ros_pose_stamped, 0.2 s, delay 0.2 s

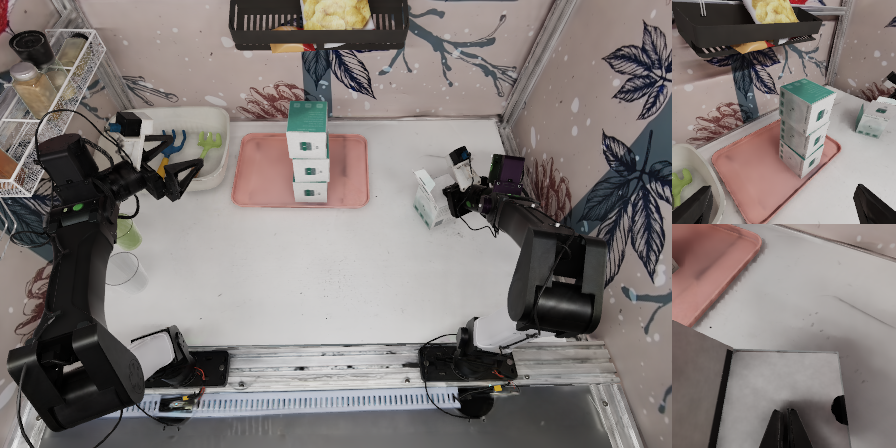R 383 -307 112, 68 32 -66, 43 -90 1, 2. L 331 262 319, 71 -68 -19, -68 -73 2, 88. Camera -172 -15 867, 53 -2 -85, -2 -100 1
right_pose: {position: {x: 0.3828, y: -0.3069, z: 0.1119}, orientation: {x: -0.888, y: -0.203, z: -0.403, w: 0.085}}
right_gripper: {position: 0.0018}
left_pose: {position: {x: 0.3306, y: 0.2623, z: 0.3191}, orientation: {x: 0.719, y: -0.276, z: 0.590, w: 0.243}}
left_gripper: {position: 0.0884}

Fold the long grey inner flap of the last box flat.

right_pose: {position: {x: 0.3758, y: -0.3030, z: 0.1042}, orientation: {x: -0.894, y: -0.203, z: -0.390, w: 0.089}}
right_gripper: {position: 0.0026}
left_pose: {position: {x: 0.3306, y: 0.2622, z: 0.3192}, orientation: {x: 0.719, y: -0.276, z: 0.590, w: 0.243}}
left_gripper: {position: 0.0890}
